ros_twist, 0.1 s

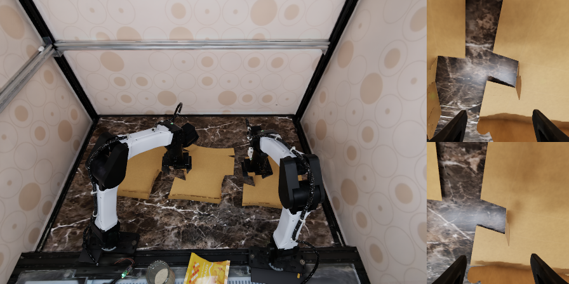R 304 -221 70, -5 -1 -100, 18 -98 0, 75. L 293 107 71, -8 1 -100, 18 -98 -3, 75. Camera -177 -82 887, 62 5 -78, 10 -100 1

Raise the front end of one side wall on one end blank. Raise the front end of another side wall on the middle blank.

right_twist: {linear: {x: -0.173, y: 0.018, z: 0.011}, angular: {x: -0.09, y: -0.52, z: -0.45}}
right_gripper: {position: 0.094}
left_twist: {linear: {x: -0.168, y: 0.011, z: 0.019}, angular: {x: -0.16, y: -0.54, z: -0.45}}
left_gripper: {position: 0.094}
